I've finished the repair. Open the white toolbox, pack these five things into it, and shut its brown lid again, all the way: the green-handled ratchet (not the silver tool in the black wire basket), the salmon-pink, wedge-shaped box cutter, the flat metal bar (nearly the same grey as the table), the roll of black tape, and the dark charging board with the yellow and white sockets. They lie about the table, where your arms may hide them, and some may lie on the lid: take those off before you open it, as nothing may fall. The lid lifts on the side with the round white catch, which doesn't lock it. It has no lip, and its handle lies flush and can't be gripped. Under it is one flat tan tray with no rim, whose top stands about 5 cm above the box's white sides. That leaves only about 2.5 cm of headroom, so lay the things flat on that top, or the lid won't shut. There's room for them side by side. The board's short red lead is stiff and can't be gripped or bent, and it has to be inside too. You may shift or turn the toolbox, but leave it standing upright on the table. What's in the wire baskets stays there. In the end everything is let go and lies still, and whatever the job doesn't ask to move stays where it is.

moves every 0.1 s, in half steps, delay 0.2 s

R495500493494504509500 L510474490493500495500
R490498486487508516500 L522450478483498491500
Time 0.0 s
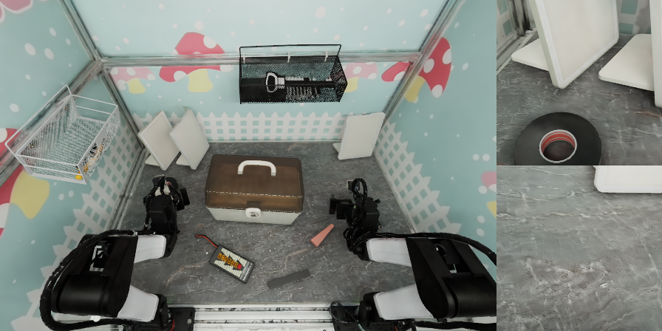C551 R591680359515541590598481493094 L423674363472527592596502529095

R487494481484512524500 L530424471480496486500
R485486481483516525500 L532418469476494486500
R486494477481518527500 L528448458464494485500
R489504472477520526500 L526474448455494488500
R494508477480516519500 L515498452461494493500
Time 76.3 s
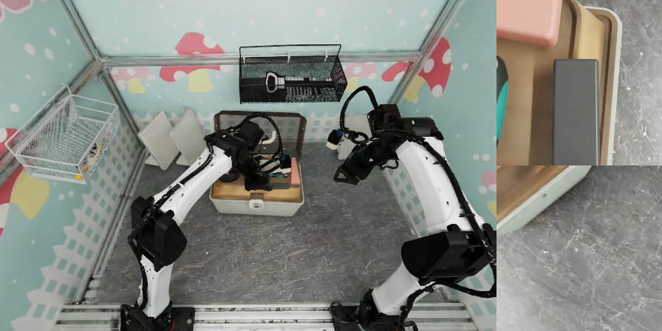C551 R572636355473593525565499576069 L514650353556583502502502400022

R504494501 L504454513509512485490
R504496501 L503454515509510485490
L505456517509510485490
L503456515509508485490
L506458509507508485490
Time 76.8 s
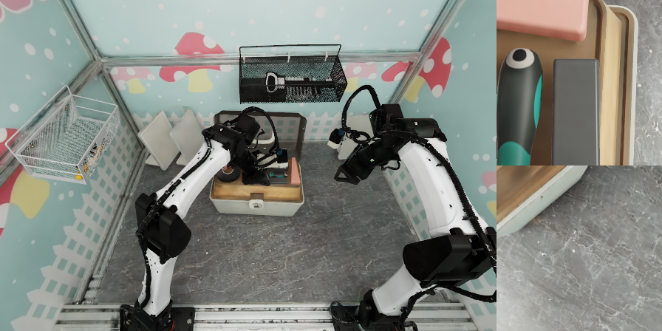C551 R573635355473592527567498574069 L512649356557582501499502400022

L508460503506508487490
L510458502509508485490
L510460502508506487490
L508460499508506487490
L508460501508506487490
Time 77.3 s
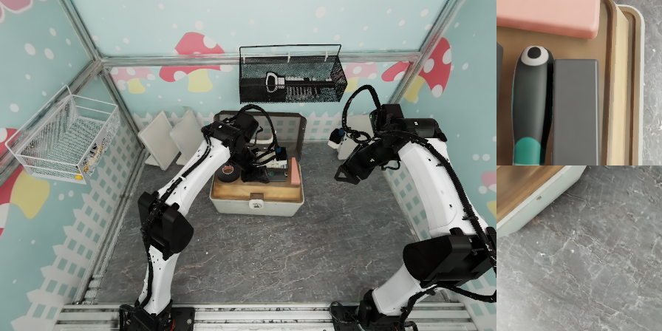C551 R573635355473592527567498574069 L512648357558582500498502400022

L508464501508506487490
L506468501506504489490
L502478500505502493490
L502482500505500497490
L500484500
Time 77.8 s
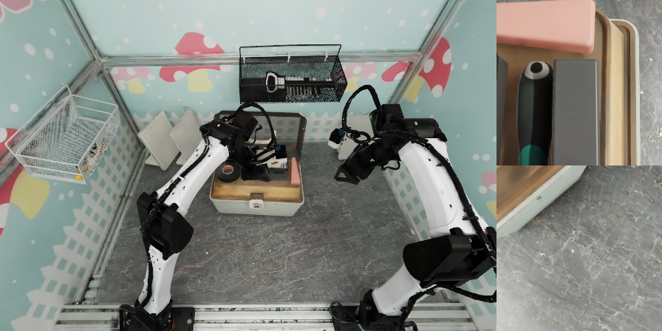C551 R573635355473592527567498574069 L513646357562579500496503400022

L500486500
L500488500
L500490500
L498490500
L498494498
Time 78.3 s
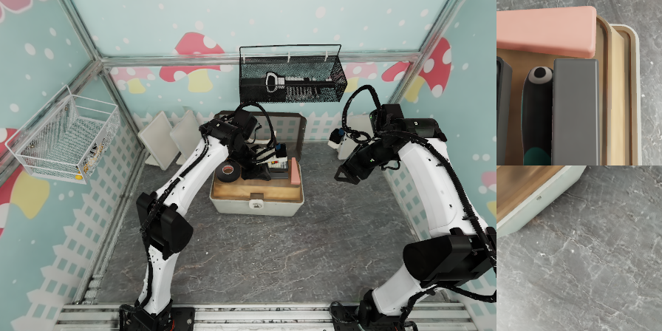C551 R573635355473592527567498574069 L513644357562578501496505400022

hold
hold
L500504500
L500506500
L500506500
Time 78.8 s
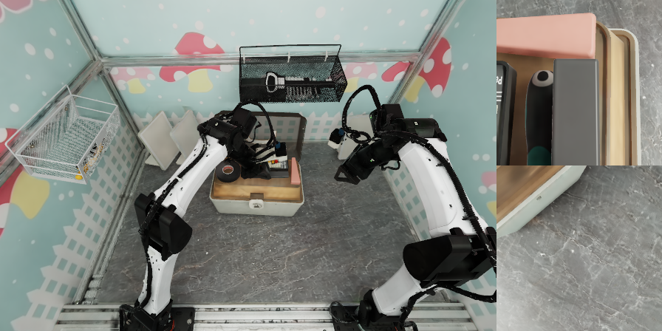C551 R573635355473592527567498574069 L513643357563578502496506400022

L498506502
L498506502
L498504502
L500504500
L500504500
L500504500
L501524496493502505490
L502544490488504510490
L504554491486506512490
L503564494483506513490
L506562499486506512490
L504556499490504508490
